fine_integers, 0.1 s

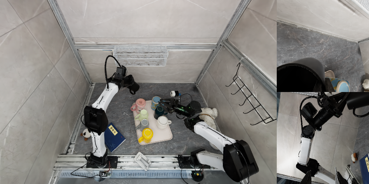R 289 -82 303, 37 92 11, 19 4 -98, 35. L 523 111 259, 64 -46 -61, -5 -82 57, 7. Camera -116 68 891, 64 0 -77, 0 -100 0
28946,-8177,30266,-14695,1656,-4398,3470,52263,11128,25944,23834,2181,8902,726

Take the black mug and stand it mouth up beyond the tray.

28946,-8177,30266,-14695,1656,-4398,3382,52303,11957,22821,26439,1391,8569,0
